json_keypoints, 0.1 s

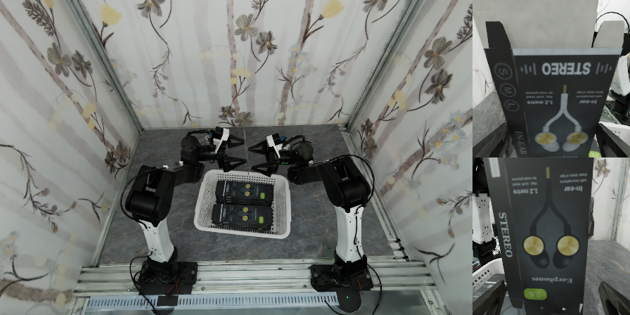R 368 3 205, -11 99 9, 99 12 -9, 94. L 357 44 260, 1 -100 8, -100 -1 4, 90. Camera -155 44 883, 61 3 -79, 2 -100 -2
{"right": {"points": [381.2, -116.1, 194.0, 311.7, -4.0, 210.3, 424.5, 9.4, 199.7]}, "left": {"points": [355.8, 163.3, 250.9, 302.2, 43.3, 262.2, 411.8, 44.1, 258.2]}}

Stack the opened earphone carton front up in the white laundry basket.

{"right": {"points": [377.4, -111.0, 194.5, 306.4, 0.2, 211.1, 419.5, 15.0, 200.4]}, "left": {"points": [355.7, 163.3, 252.2, 304.2, 42.8, 263.3, 411.6, 44.6, 260.8]}}
